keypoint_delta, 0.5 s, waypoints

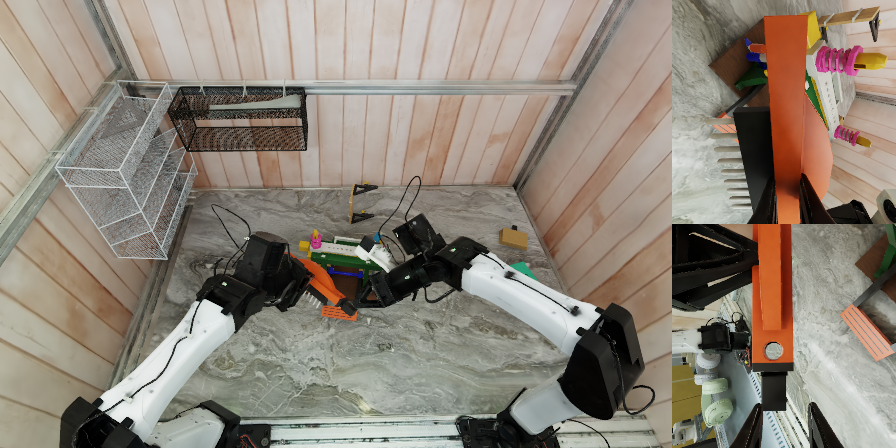R 57 692 352, -76 63 -13, 49 70 52, 32. L -61 691 405, 48 70 52, 47 -71 53, 16. Camera 887, 0 78 63, 100 0 0

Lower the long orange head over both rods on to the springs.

R504491497497495496500501503 L500501500491512491506490508
